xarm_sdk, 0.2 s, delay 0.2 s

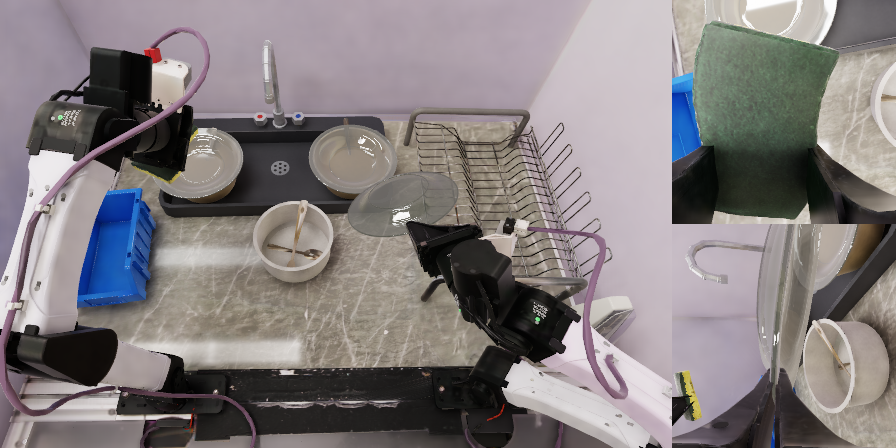R 229 -152 269, 95 13 -29, -23 -32 -92, 4. L 338 278 340, 70 6 -72, -15 -96 -22, 53. Camera -121 9 860, 51 -3 -86, -2 -100 2
right.set_servo_cartesian([229.4, -152.3, 269.1, -107.4, -15.8, -77.3])
right.set_gripper_position(46)
left.set_servo_cartesian([338.0, 278.0, 340.4, -162.6, -41.4, -20.6])
left.set_gripper_position(537)

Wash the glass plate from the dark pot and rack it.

right.set_servo_cartesian([245.1, -224.7, 272.9, -116.2, -18.9, -91.1])
right.set_gripper_position(0)
left.set_servo_cartesian([338.2, 277.0, 344.1, -162.5, -42.1, -20.7])
left.set_gripper_position(308)
